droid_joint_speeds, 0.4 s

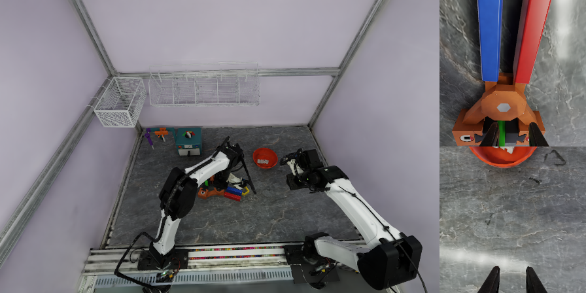R joints 10 66 56 -56 0 0, 262 -259 145, 40 7 -91, 18 -98 0, 23. L joints -42 119 99 -76 -5 60, 287 65 74, -4 14 -99, -97 21 7, 29. Camera -106 77 873, 63 -2 -78, -3 -100 0

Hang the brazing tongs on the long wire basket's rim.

[0.00, 0.00, 0.00, 0.00, 0.00, 0.00, 0.76, 0.00, -0.01, -0.01, 0.01, 0.00, -0.01, 0.71]
